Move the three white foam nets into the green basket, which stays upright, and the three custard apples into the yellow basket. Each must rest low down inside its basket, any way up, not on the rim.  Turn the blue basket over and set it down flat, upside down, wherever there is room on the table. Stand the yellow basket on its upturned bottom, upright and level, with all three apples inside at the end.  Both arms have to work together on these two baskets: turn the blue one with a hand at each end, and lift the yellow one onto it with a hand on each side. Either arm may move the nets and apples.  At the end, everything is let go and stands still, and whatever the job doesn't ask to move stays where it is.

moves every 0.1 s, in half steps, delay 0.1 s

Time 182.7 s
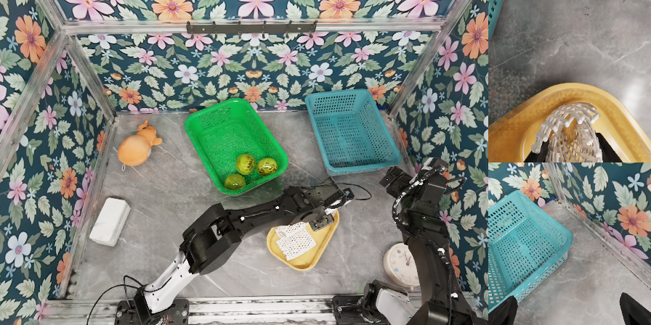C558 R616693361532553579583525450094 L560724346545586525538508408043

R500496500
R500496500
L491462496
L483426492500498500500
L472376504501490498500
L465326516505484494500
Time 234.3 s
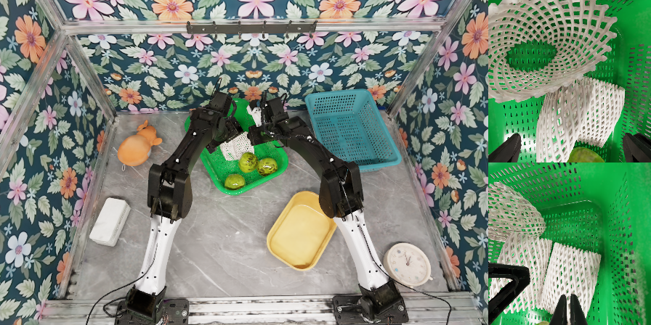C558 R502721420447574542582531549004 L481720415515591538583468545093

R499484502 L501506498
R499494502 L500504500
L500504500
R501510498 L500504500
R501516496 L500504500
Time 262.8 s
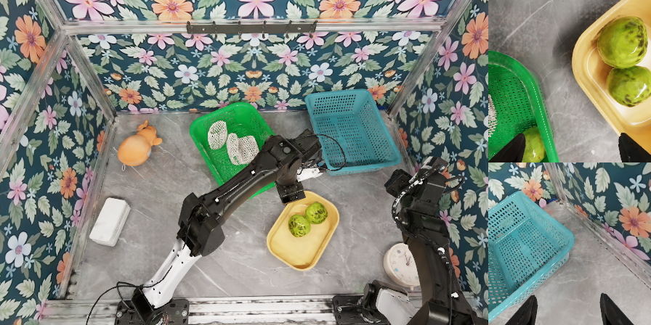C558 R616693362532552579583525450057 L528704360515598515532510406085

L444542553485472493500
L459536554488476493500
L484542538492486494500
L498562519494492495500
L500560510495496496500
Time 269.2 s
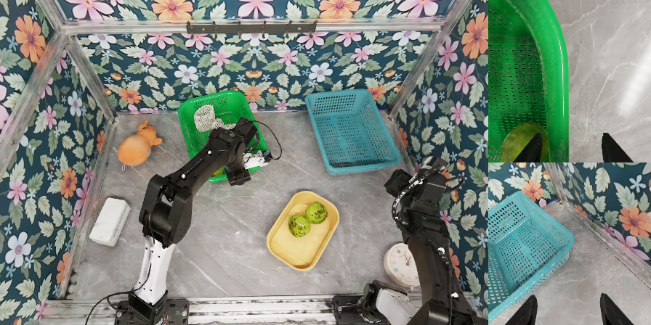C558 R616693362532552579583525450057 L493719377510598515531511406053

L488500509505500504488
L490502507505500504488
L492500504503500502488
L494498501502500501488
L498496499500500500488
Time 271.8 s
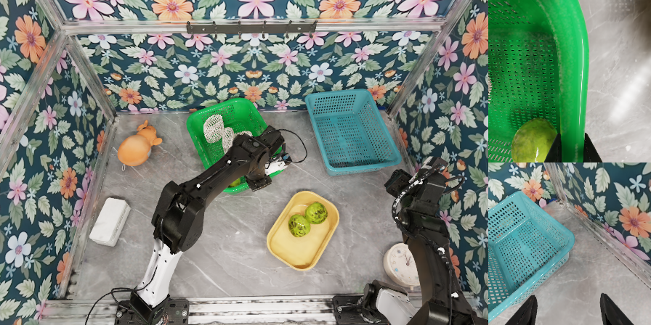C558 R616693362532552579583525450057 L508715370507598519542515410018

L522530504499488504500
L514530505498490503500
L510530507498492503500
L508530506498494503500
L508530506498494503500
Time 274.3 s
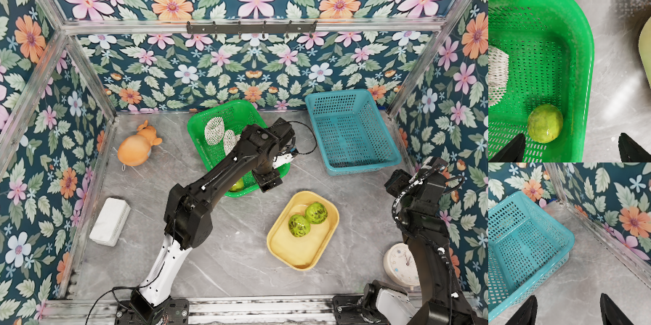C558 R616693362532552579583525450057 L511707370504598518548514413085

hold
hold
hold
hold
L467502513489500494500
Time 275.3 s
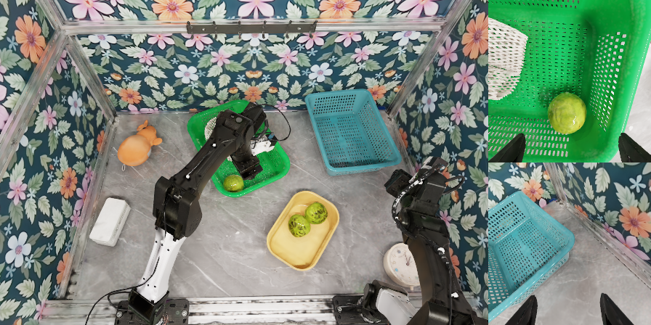C558 R616693362532552579583525450057 L495707379511599509550503414085

L464570498462512481500
L498588476464510488500
L522590459472510491500
L529588462482506491500
L528584473492504491500
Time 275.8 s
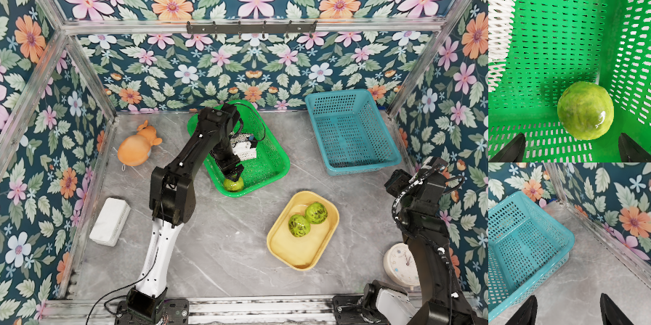C558 R616693362532552579583525450057 L486721380515598489548483414085

L527572485500500490500
L526536499506500489500
L522504507507498488500
L520482507507498488500
L514482501503498490500
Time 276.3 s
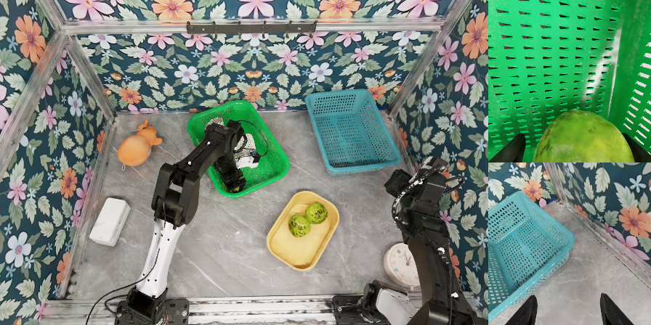C558 R616693362532552579583525450057 L488735377515598486546481413085

L511482496502496491500
L510482493499496492500
L508480493499498494469
L507476498502498494469
L504480498501498496483
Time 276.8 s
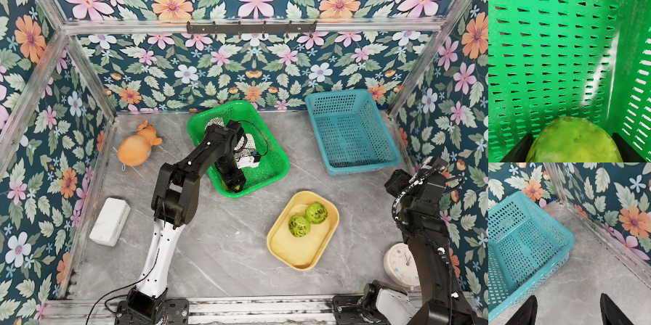C558 R616693362532552579583525450057 L489735377518597486546479414069

L502486497500498497488
L501496498500498500488
L497504498499500502489
L495482504
L494458511
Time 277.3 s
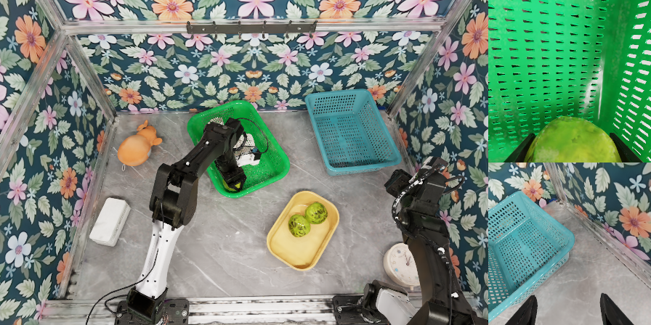C558 R616693362532552579583525450057 L490732377520597487546479414066

L493428520503500500490
L492418524508500499490
L487422517510502497490
L481420515515502497490
L479414521520502493490
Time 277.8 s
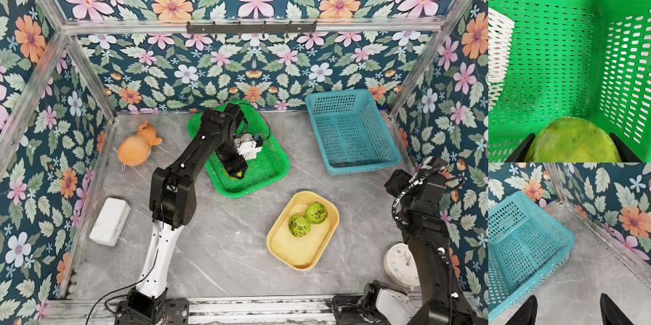C558 R616693362532552579583525450057 L491717381523597494546484413066

L481404528527502491490
L488426526523502493490
L493456520515502497490
L495486514508504499490
L494500511
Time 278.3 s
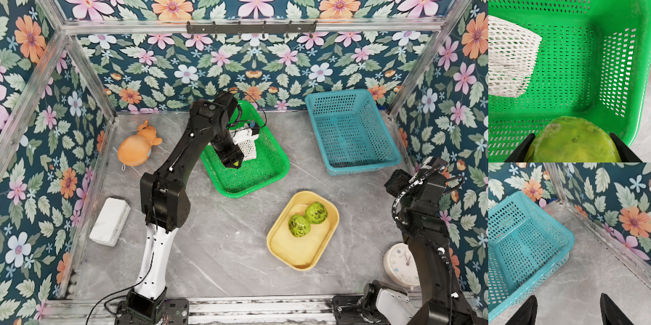C558 R616693362532552579583525450057 L489703384527596505546491412066

L494502511
L494502511
L494502511
L494502508
L497502508
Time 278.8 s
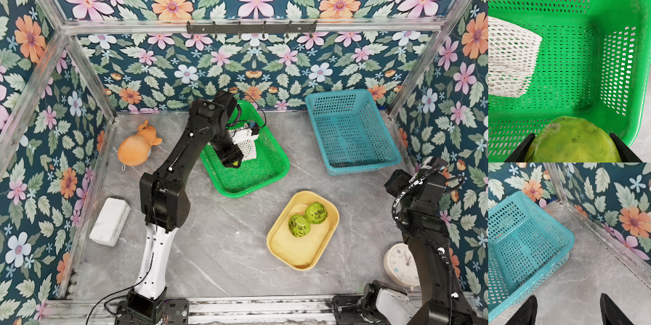C558 R616693362532552579583525450057 L489703384527596505545492411066

L499502504
L502502504
L502502504
L502502504
L502504504
L500504503
L500504503
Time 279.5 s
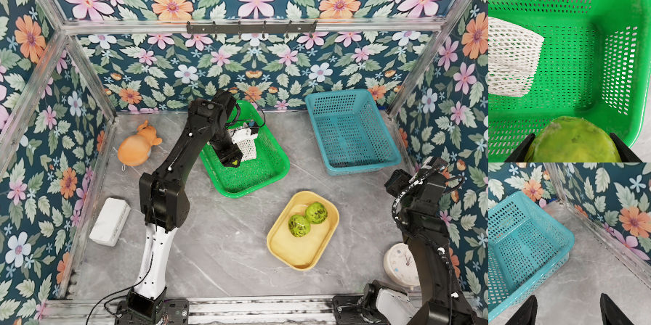C558 R616693362532552579583525450057 L488703385527596505544493411066

L500504500
L500506500
L500506500
L498508499
L498506499
L498506499
L500506497
L501506498
L500506497
L515482481501498498490
L528460463506496499490
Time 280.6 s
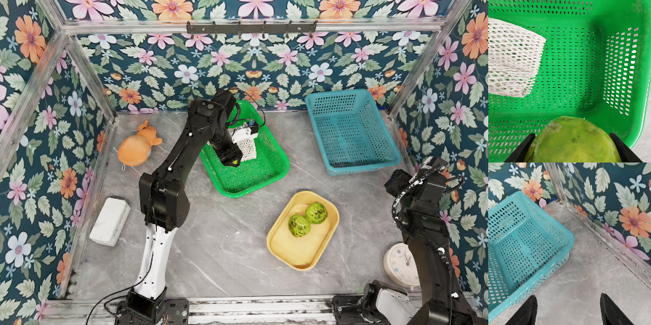C558 R616693362532552579583525450057 L488703385527596506544493411066

L547444435500494503490
L571420411499494504490
L589426387499492504490
L591448371499486504490
L587474360501482506490
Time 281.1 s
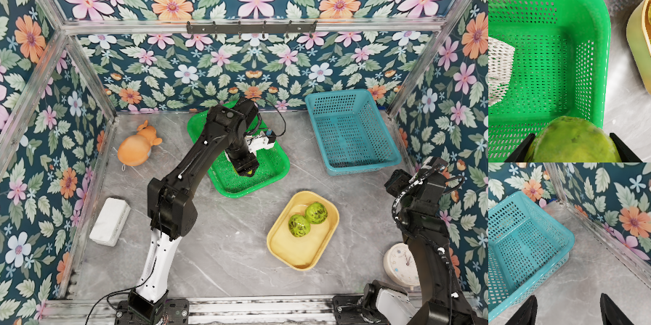C558 R616693362532552579583525450057 L501700371523597503544492411066

L586490367505480504490
L591500381510478500490
L591508388512476497490
L590516392512476494490
L587522396512476494490
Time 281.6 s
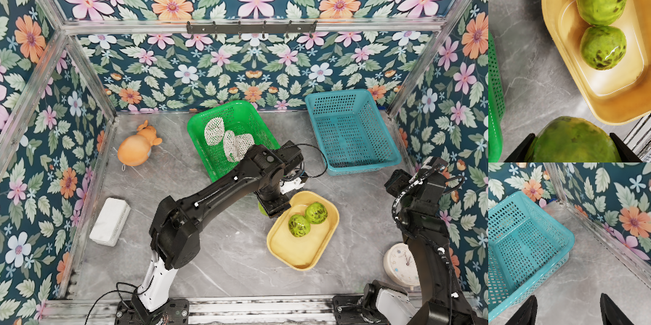C558 R616693362532552579583525450057 L520705340515599500548493412066

L580544415512476491490
L571566433513478490490
L554586466512480491490
L547594491511482489490
L539586512510486490490
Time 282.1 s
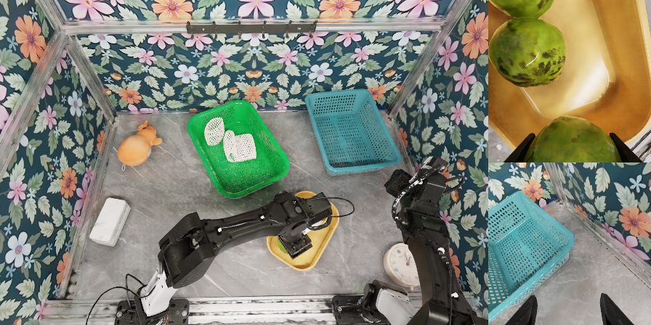C558 R616693362532552579583525450057 L532719321513599503552496415066

L528580516509490492490
L521544516508492493490
L516516512506494492490
L511498511505496494490
L507496508505496496490
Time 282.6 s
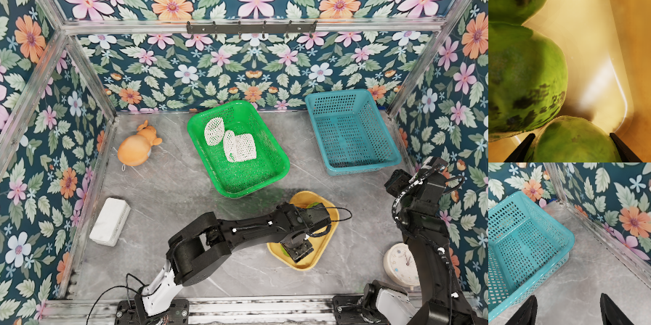C558 R616693362532552579583525450057 L536732322516598507556496417066

L501496506503496500521
L499496504503496500521
L498496503503498500515
L499496502
hold
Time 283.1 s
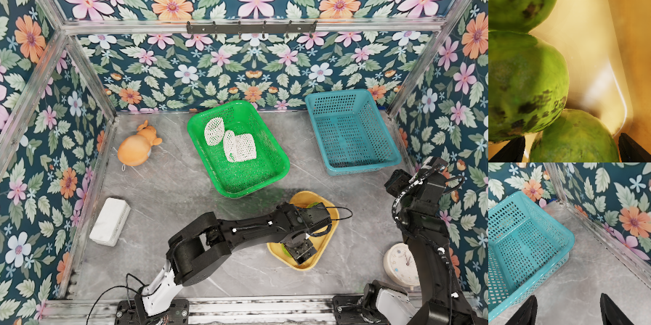C558 R616693362532552579583525450057 L536732323517598508557497418086

L498496499
L498496499
L498496499
L501496498
L501494498
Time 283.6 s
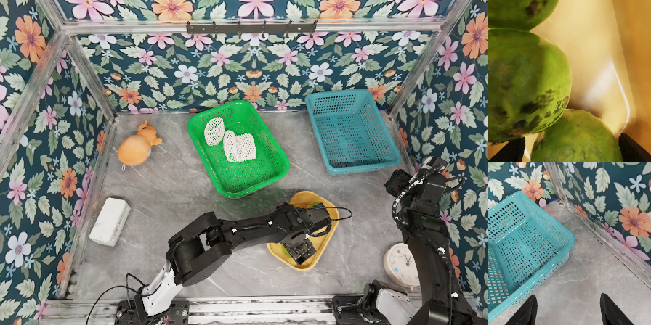C558 R616693362532552579583525450057 L536733323516598508558497418086

L503494500
L503494500
L503494500
L503494500
L503494500
L503494500
L503494500
L502494501
L502494501
L502494501
L502496501
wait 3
L496462499
L494426498
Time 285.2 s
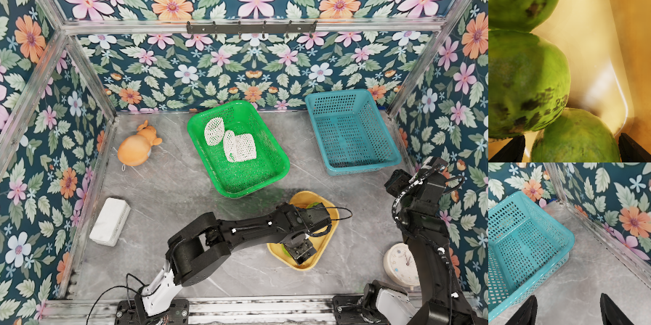C558 R616693362532552579583525450057 L536732323517598508558497418086

L475404529489486501460
L458400558476470502460
L425448594460452507464
L397502618447440513485
L418576571449454517492
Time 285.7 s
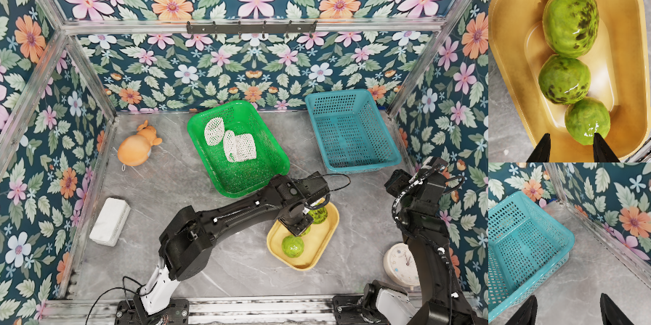C558 R616693362532552579583525450057 L535713332522597507565491425040

L457630513457474517500
L492636464466492514500
L514620455477500507500
L517582475486498502500
L510556490490496500500
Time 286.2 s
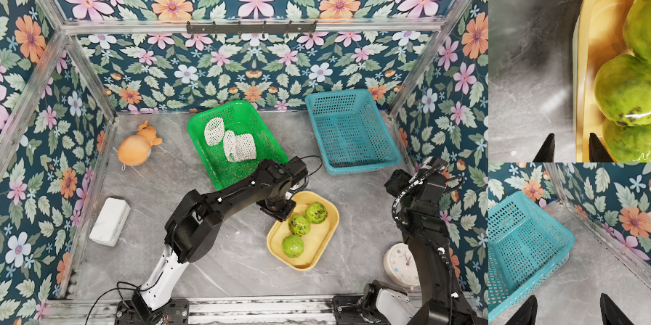C558 R616693362532552579583525450057 L524725343514599493580484442032

L505544494492496501500
L499542492490496503500
L496544489489498504500
L494542488488498506500
L494538488489498504468
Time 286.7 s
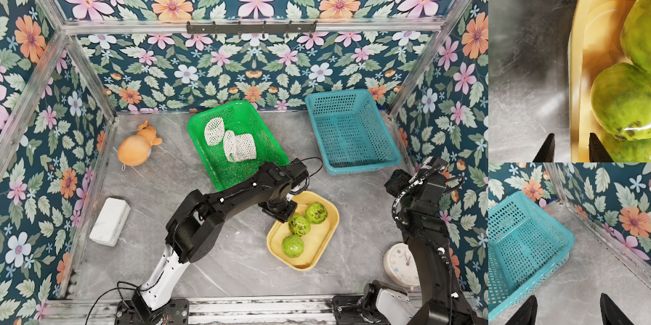C558 R616693362532552579583525450057 L526727343516598493580483443032

L494528491492498504468
L496512495496500502488
L496508499
L496508499
L496508499
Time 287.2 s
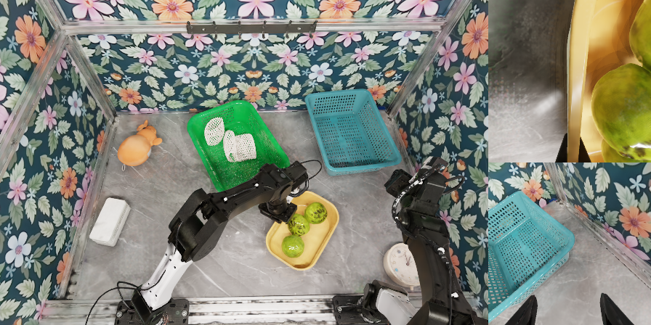C558 R616693362532552579583525450057 L526731342516598490581481444005

L483508492
L473508487
L443508469498498503496
L415508453498496506496
L386508435498488509496
L373506428500482510496
L375506432501476508496
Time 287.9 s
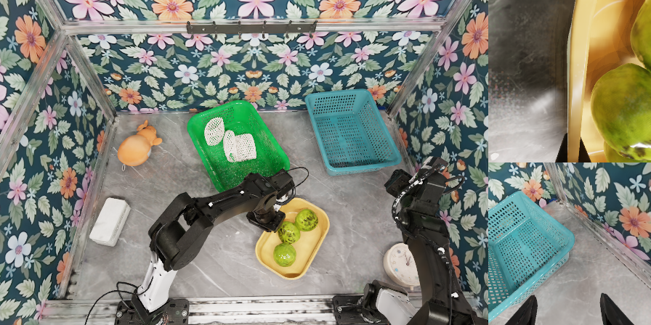C558 R616693362532552579583525450057 L516731333520597489582477448005

L379504438503470510496
L405502453503472510496
L426502466501474511496
L454502485501482508496
L466502494501488508496
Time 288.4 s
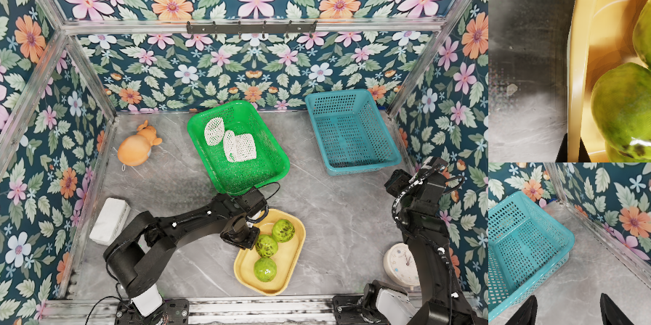C558 R616693362532552579583525450057 L499731322521597492589477460005

L471502498500494510496
L473500499500496510496
L473500499500496510526
L474498498500496510526
L476498499501496508519
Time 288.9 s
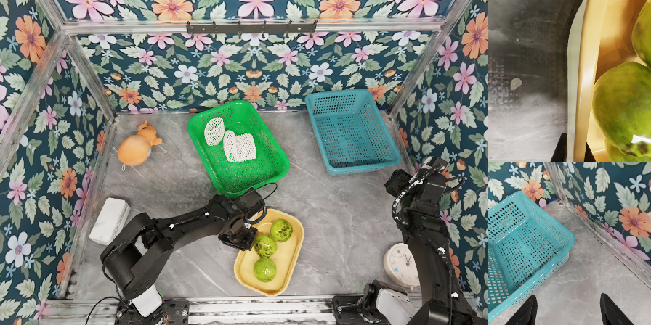C558 R616693362532552579583525450057 L497731321520598492590478463020

L492492504
L500488507
L501488508
L502488507
L502490507
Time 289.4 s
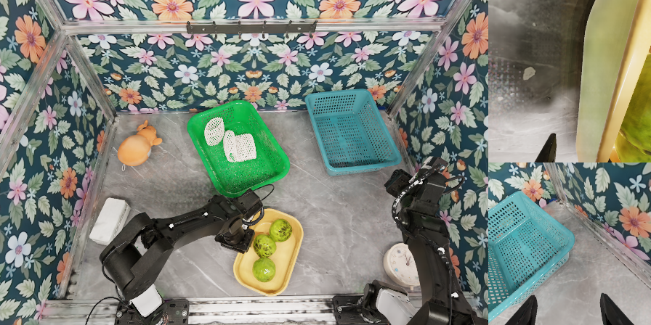C558 R616693362532552579583525450057 L495732320517598491591481464030

L505492506
L505496504
L506498502
L506498502
L505498504
L505498504
L504498501
L504498501
L503498502
L503498502
L503498502
L503498502
L504498501
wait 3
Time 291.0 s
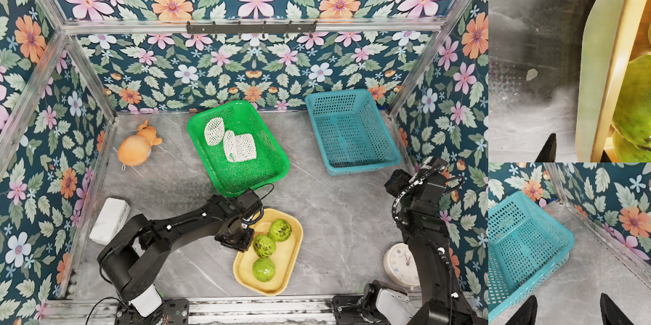C558 R616693362532552579583525450057 L495731321517598493591481464030

hold
R472518507509500524500 L496466502
R443534515517502551500 L489434504
R415556523523502575500 L483398515504500498500
R396564531526502591500 L476384522505500496500
R389562536526502601500 L472386544512500494500
R390554539528504605500 L470394563517500488500
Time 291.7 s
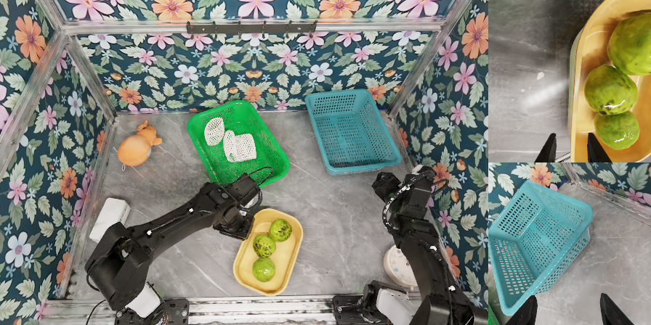C558 R604703364515554583569554452057 L495714328523597500591478465030

R393542541527504603500 L475398582524500485500
R396532541525504602500 L482396592529500479500
R411514538525502589500 L491392597533502477500
R426500534522502577500 L497390599535502477500
R452482526521502551500 L501390601538502476522
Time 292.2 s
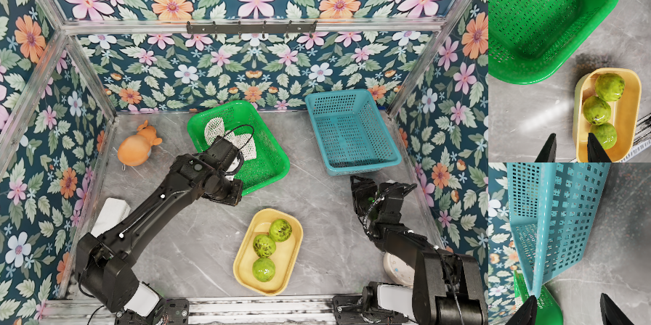C558 R586718369487550586524585454057 L491691347535591521590473467030

R470472520518500532500 L504390606540502478522
R484474511513500515500 L506396613542502482512
R489484504508498509500 L510402621543500483500
R491496498 L513406621542500484500
R492500497 L510406621543500483500
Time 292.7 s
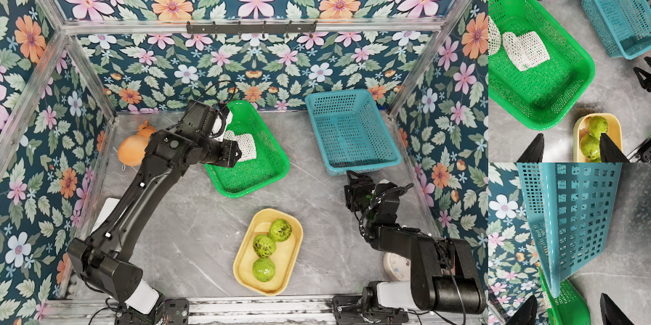C558 R582714372481540590509592461057 L489666368545576547588470463051

R494504495 L511418607538500486500
R495506496 L512430593534502488500
R497506498 L514462561522504494500
R498504499 L515488539514506498500
L515506524507506500500
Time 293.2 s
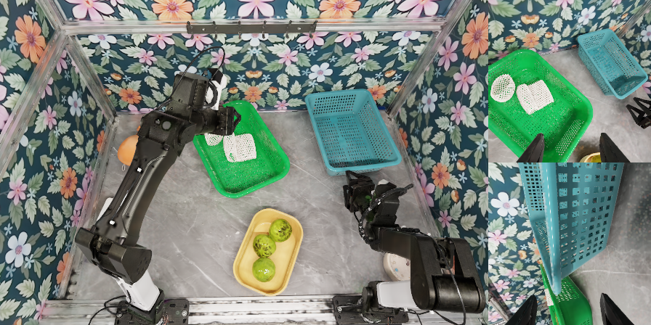C558 R581714372480539590508592462057 L489650383549561562587471460051

L514510521506506499500
L513510520506506499500
L513512520503506500500
L511516516
L506518512
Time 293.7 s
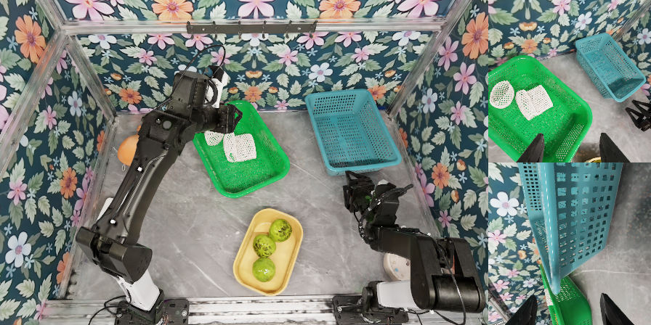C558 R581715372479539590508592462057 L490649385551559563586471458051

L502508507
hold
hold
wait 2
R498500516
R494500534
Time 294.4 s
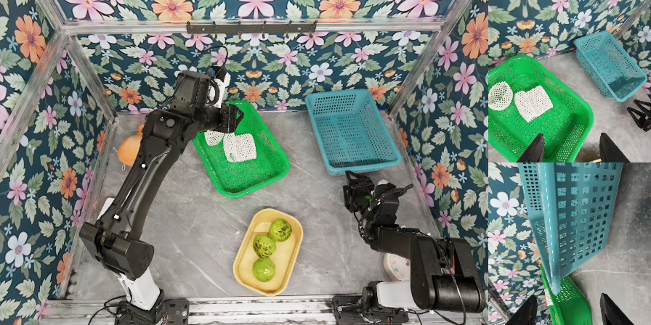C558 R581715372479539590508592462057 L491651387551559562586471457051

R494496554
R495484569
R498478572507504498500
R500482566506506499500
R503486545506506499500
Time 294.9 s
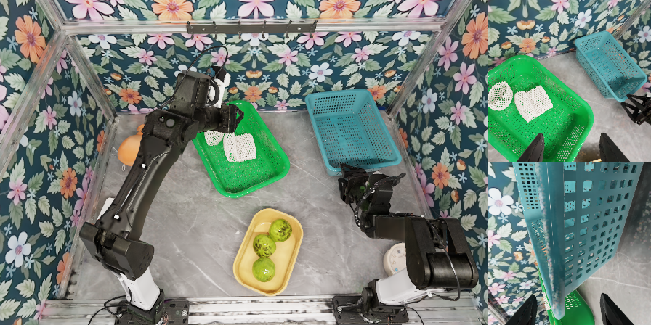C558 R579716380477541589509591460057 L491651387551559562586471457051

R507488528504506501500
R508488516504504501500
R506486515504504501500
R506484515504504501500
R506484515504504501500
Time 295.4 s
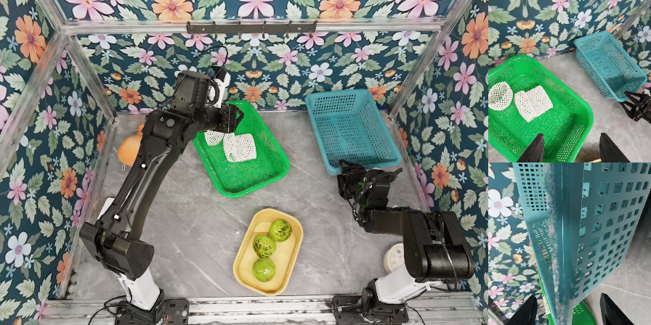C558 R578716384478541589509591460057 L491651387551559562586471457051

R506488512504504501460
R505494506503502500460
R503498502500502500461
R503494502503502500481
R502490504504500498488
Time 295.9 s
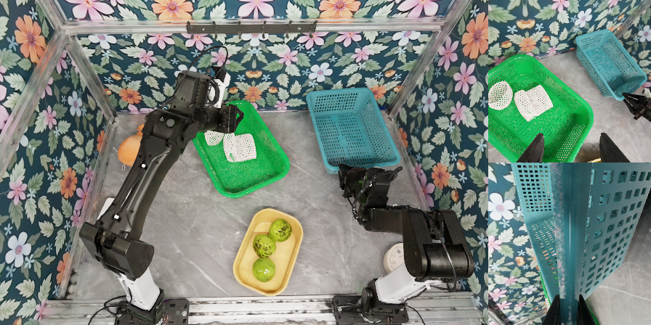C558 R579716385479541589506591460012 L491651386551560562586471457051

R502490504505498494489
R502490504505498494489
R502490504505498494489
R500460503505498494490
R499432502505498494490
R496380489505494496490
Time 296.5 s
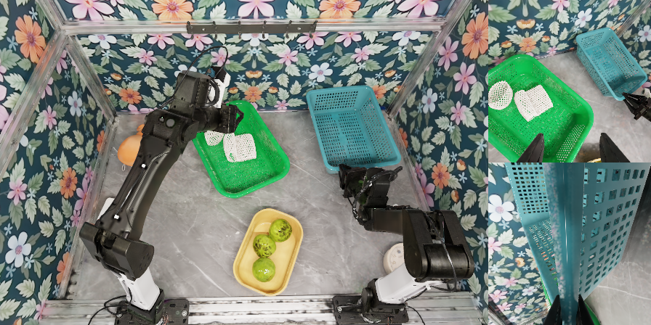C558 R579716384480542588507591458011 L491651386551560562586471457051

R492332481508492499490
R486300472512488501490
R479296461509484502490
R468326430502472501490
R461360402492462501490
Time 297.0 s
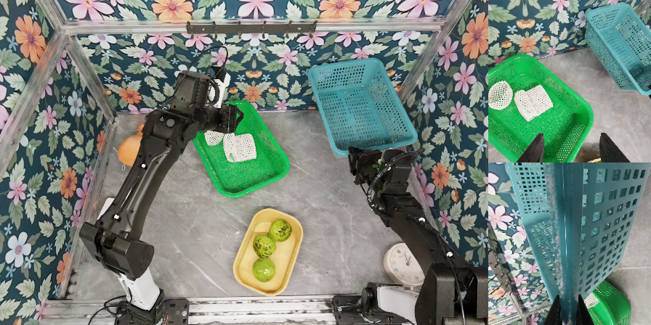C558 R577683381476537590512593465011 L491651386551560562586471457051

R448402367486446499490
R435424345484432501490
R421452326487420500490
R411466316489412501490
R406474310490408503490
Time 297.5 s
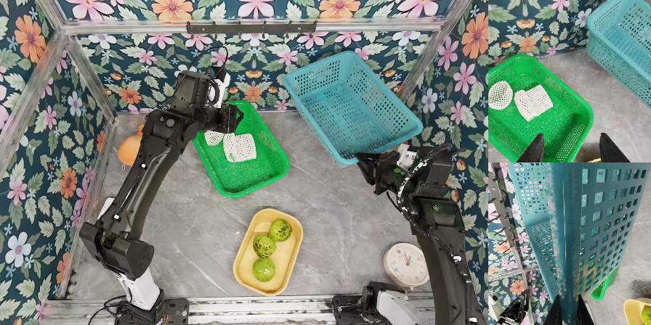C558 R571664358452543577526590465011 L491651386551560562586471457051

R406474307494406505490
R413474318494412508490
R419474330497418510490
R439476375497442513490
R456478419497462518490
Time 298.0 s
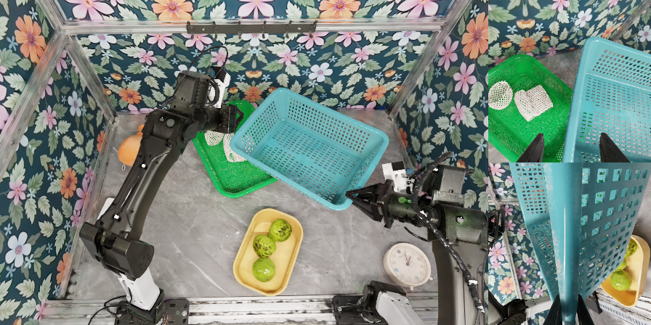C558 R559662330426551545545586477011 L491651386551560562586471457051

R471478453498478519490
R476474469500486520490
R477470477501490521490
R477468480501492521490
R478470483501492521490
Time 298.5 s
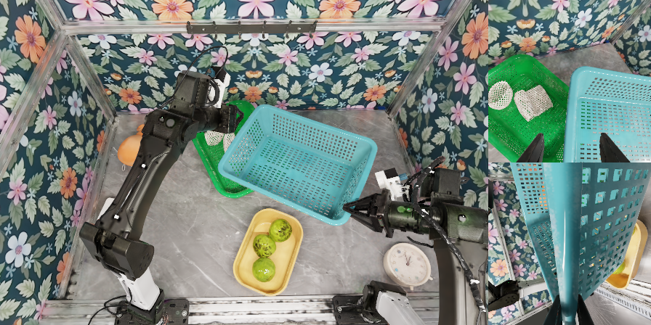C558 R557663324423552536548585480011 L491651386551560562586471457051

R481472485501494518490
R486478489501496516490
R490484493500496510490
R494492498500498507490
hold
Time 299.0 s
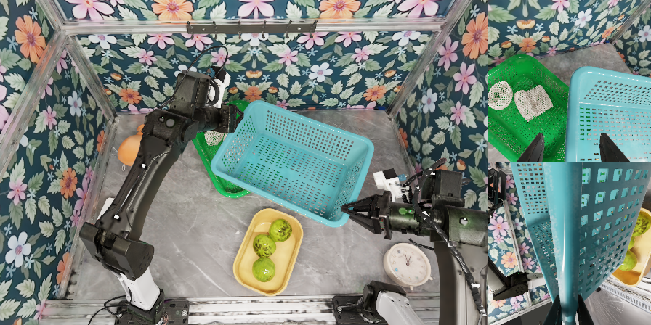C558 R554659322418545534542589483011 L491651386551560562586471457051

hold
R500504503
R502504504
R502504504
R502504504
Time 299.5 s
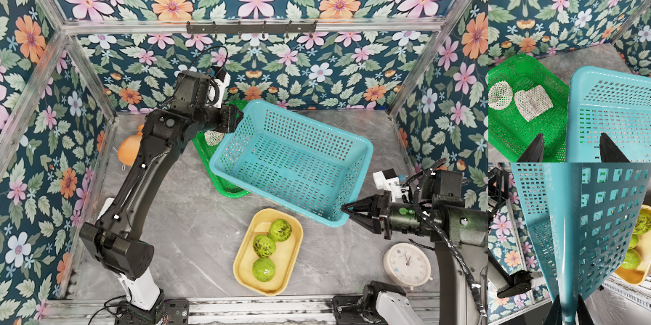C558 R554659322417544534540590482011 L491651386551560562586471457051

R503504502
R502504501
R502504501
R502504501
R502504501
R502504501
R502504501
R502504501
R502504501 L512520507492504507500
L525540514483508512500
L534564518482510514500
L536592515479510514500
L535596504483508512500
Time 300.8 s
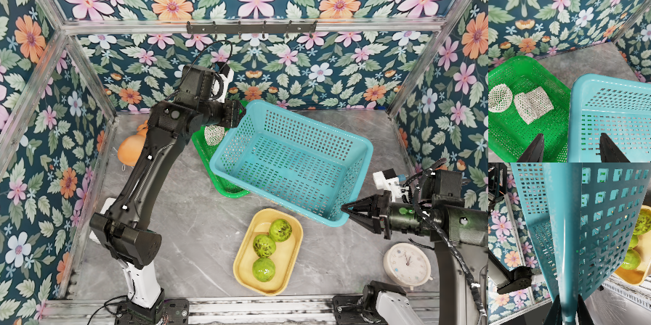C558 R554659322417544534540590482011 L492652390551561561586472457051

L535584504488506509500
L526560502495506506500
L518536506
L512522507500502503495
L510518503500502503495
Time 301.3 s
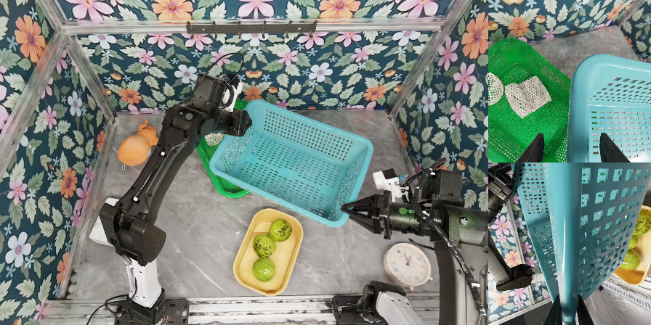C558 R554659322417544534541590482011 L496664390550568554586472457052

L510520503499502504494
L510520500499502504494
L510520500498502503494
L506518499498502503494
L502512501499502502494
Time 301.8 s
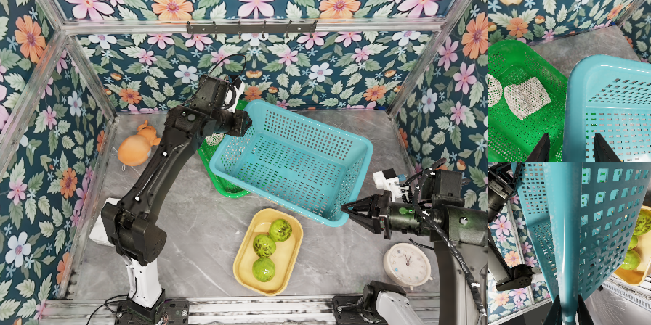C558 R554659322417544534541590482011 L498665391550568554585472456040

L499506502499500502494
L500502500500500500494
L500500500500500500494
L498498499500500500494
L498498499500500500494
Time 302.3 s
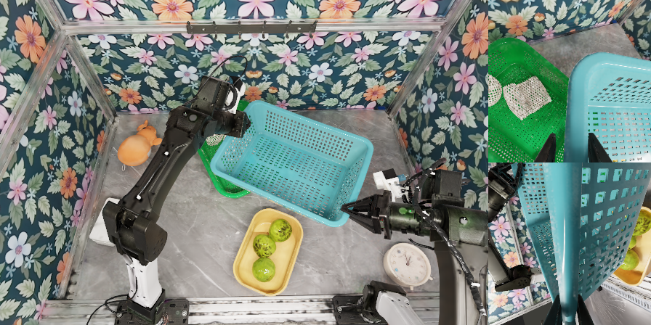C558 R554659322418545534541589482011 L498666391549569553586473456029

L498498499500500500494
L498498499500500500494
L498498499500500500494
L498498499500500500494
L498498499500500500494
